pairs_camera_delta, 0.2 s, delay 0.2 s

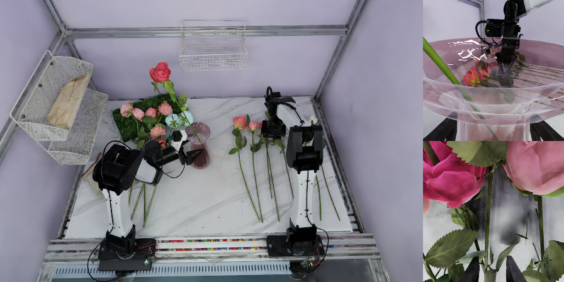R 267 -10 1153, 1 52 86, 98 17 -12, 26. L -59 11 1022, 90 -37 24, 44 74 -51, 74. Camera 994, -1 -56 -83

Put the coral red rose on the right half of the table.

R: position x=-24 y=-41 z=-81 rotation rx=+12.1 ry=-8.9 rz=-6.3 grip=+1 | L: grip=-8
